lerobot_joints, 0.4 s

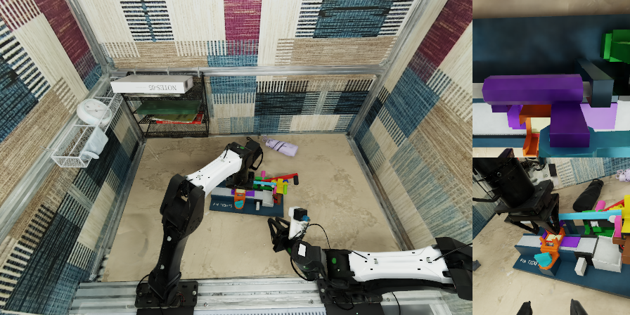R joints 79 58 19 16 51 43, 181 -57 168, 87 43 -26, 30 -86 -42, 29. L joints -38 122 107 -69 -4 -28, 355 51 97, 11 0 -99, -15 -99 -1, 50. Camera -109 69 863, 63 0 -78, -2 -100 -1
{"right_j1.pos": 79.1, "right_j2.pos": 58.1, "right_j3.pos": 19.4, "right_j4.pos": 15.9, "right_j5.pos": 50.6, "right_j6.pos": 43.3, "right_grip.pos": 33, "left_j1.pos": -37.7, "left_j2.pos": 121.5, "left_j3.pos": 106.7, "left_j4.pos": -69.2, "left_j5.pos": -3.8, "left_j6.pos": -28.1, "left_grip.pos": 56}

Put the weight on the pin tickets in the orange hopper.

{"right_j1.pos": 79.1, "right_j2.pos": 58.1, "right_j3.pos": 19.4, "right_j4.pos": 15.9, "right_j5.pos": 50.6, "right_j6.pos": 43.3, "right_grip.pos": 33, "left_j1.pos": -33.8, "left_j2.pos": 107.7, "left_j3.pos": 102.6, "left_j4.pos": -66.3, "left_j5.pos": -1.4, "left_j6.pos": -21.1, "left_grip.pos": 47}
